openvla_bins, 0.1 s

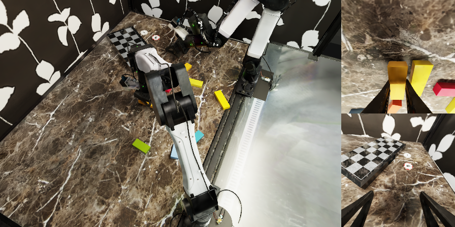R 12 -329 1039, -73 -13 67, 50 -77 39, 93. L -84 -47 895, 1 56 83, 42 -75 50, 28. Camera 740, 0 -56 -83

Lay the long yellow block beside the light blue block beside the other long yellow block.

128 128 128 128 128 128 255 128 128 128 128 128 128 44
